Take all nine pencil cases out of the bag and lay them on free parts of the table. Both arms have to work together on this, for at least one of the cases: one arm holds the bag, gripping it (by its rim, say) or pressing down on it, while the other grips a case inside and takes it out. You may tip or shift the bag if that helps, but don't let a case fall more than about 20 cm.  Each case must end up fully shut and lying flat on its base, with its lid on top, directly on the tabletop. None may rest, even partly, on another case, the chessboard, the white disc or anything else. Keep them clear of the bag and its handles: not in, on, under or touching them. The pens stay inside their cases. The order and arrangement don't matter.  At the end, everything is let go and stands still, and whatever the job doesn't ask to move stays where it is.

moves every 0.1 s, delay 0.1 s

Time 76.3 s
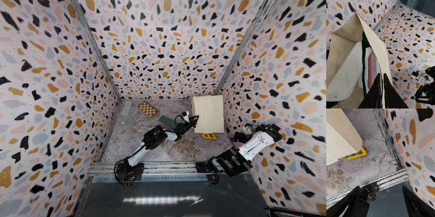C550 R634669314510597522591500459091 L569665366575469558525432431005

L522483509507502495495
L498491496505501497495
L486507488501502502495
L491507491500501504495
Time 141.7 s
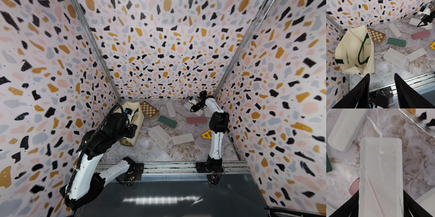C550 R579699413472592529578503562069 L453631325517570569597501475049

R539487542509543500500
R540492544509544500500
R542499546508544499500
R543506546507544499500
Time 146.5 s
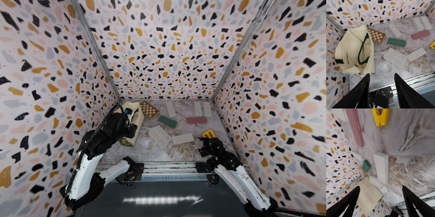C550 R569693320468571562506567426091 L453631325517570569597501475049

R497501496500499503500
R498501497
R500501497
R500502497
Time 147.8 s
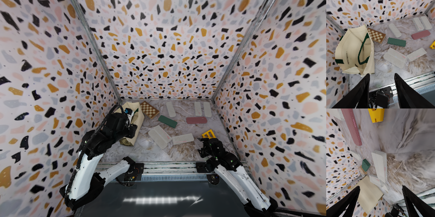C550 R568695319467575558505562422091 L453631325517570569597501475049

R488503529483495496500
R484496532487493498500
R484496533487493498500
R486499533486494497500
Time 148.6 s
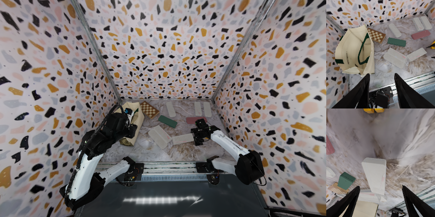C550 R562703336478596515517519403091 L453631325517570569597501475049

R495509522479496494500
R499515510484497495500
R502520500490499497500
R505523492493500499500
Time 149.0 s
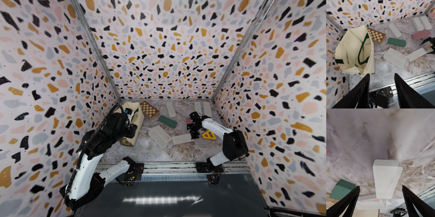C550 R559706345482598499521503402091 L453631325517570569597501475049

R505523493495500499500
R503522497496500500500
R503515500
R502513500
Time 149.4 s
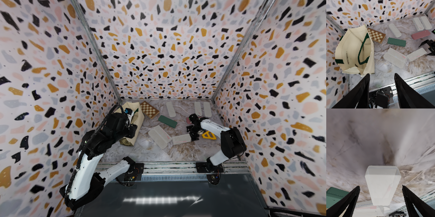C550 R559712343483599496522499402091 L453631325517570569597501475049

R503513500
R503514498
R503515498
R503514498
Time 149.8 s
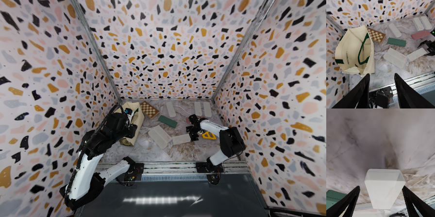C550 R559715343483598496522500402091 L453631325517570569597501475049

R503514498
R504511497
R504508497
R504506497497501499495
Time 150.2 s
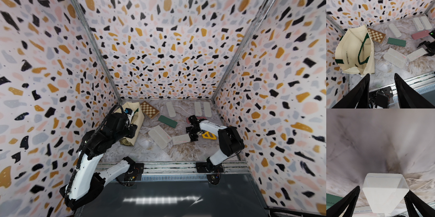C550 R559717344483598497522500402091 L453631325517570569597501475049

R504505497497501499495
R504505497497501499494
R504504497497500499494
R503503497498500500494
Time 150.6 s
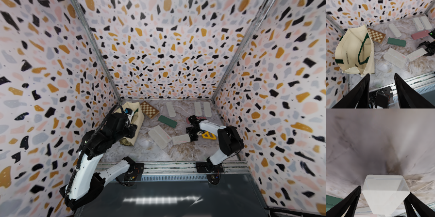C550 R559718344483598496521500402084 L453630325517570569597501475049

R501501497499500500494
R500500497499500500494
R500500498499500500494
R499499499500500500494
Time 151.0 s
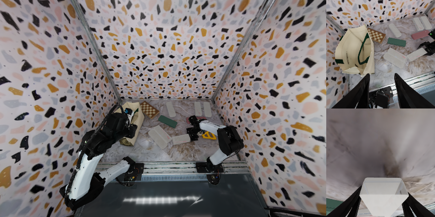C550 R560719343483598495521499402075 L453630325517570569597501475049

R499499499500500500494
R499499499500500500494
R500499500500500500494
R500499500500500500494
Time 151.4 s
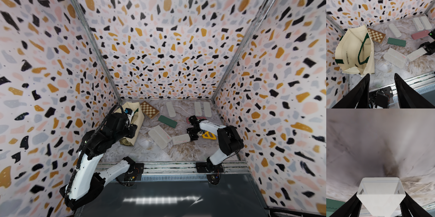C550 R560719343483598495521498402069 L453630325517570569597501475049

R500499500500500500495
R500499500500500500495
R500499500500500500507
hold
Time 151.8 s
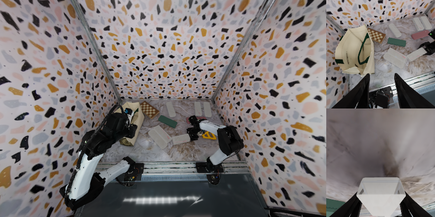C550 R560719343483598495521498402069 L453630325517570569597501475049

hold
hold
R500484500
R500469500
R500454504501499499500
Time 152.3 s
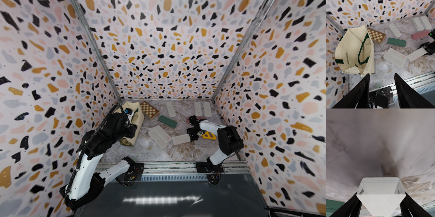C550 R560718342484598493521497402069 L453630325517570569597501475049

R499445510504498498500
R504443525507492490500
R509445537510487481500
R512447548513482474500
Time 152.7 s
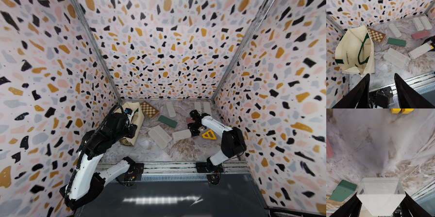C550 R560701349486599499523502403069 L453630325517570569597501475049

R515454552513480469500
R519457552512480466500
R521455554513480465500
R521452556515479465500
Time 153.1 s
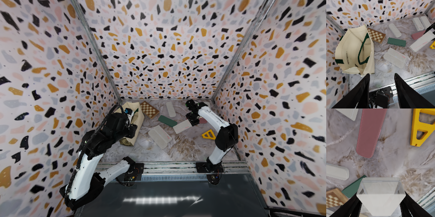C550 R561685367510599513542508410069 L453630325517570569597501475049

R521451557516479465500
R520454558518479466500
R519457561520479467500
R516463560521480470500
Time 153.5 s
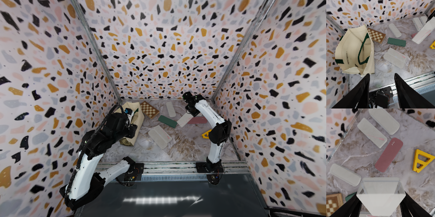C550 R565671383532589533561507421069 L453630325517570569597501475049

R512465562524481473500
R509469561525484478500
R507473557525486482500
R507473551526488486500
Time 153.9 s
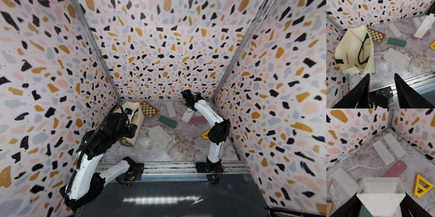C550 R567667397542575552578500437069 L453630325517570569597501475049

R508467548528489489500
R507461545529490492500
R506455544531491494500
R505455543531491495500
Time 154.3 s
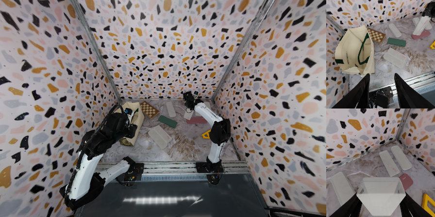C550 R569669407541563566586498449069 L453630325517570569597501475049

R504457542531491495500
R503458542531490496500
R501456542531488497500
R501455543532487497500
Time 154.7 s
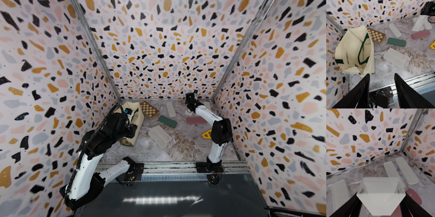C550 R571668417537549579591499458069 L453630325517570569597501475049

R500455544533486497500
R499459545533485496500
R498466547533484495500
R498470549534482493500
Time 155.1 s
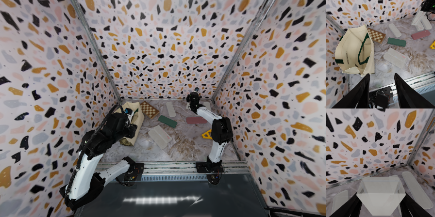C550 R573663428527531591596503471069 L453630325517570569597501475049

R498468549536481492500
R498472546537481492500
R496473542538481493500
R494484527533485496500
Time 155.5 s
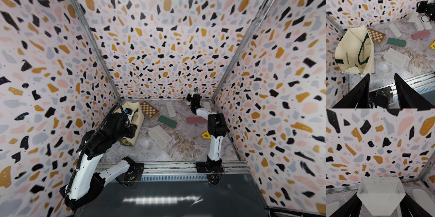C550 R575670443513513598599500487069 L453630325517570569597501475049

R492497512528490498500
R492502502523494499500
R495507498519496500500
R498510496516498501500
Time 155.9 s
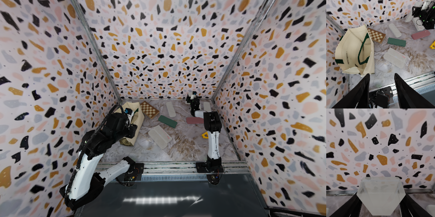C550 R575679449504498600600498496069 L453630325517570569597501475049

R498516496513498501500
R498514496509499500500
R499513497506499500500
R499521480501499500500
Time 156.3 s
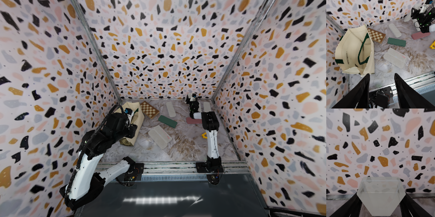C550 R574680448503487599600500497069 L453630325517570569597501475049

R498529463499499499500
R498540452492499499500
R499544453485500499500
R499544463477500499500
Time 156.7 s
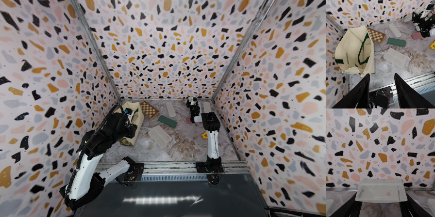C550 R575686437502487599600500498069 L453630325517570569597501475049

R498541472471501500500
R498537479469501500500
R498535480468501500500
R498537479468501500500
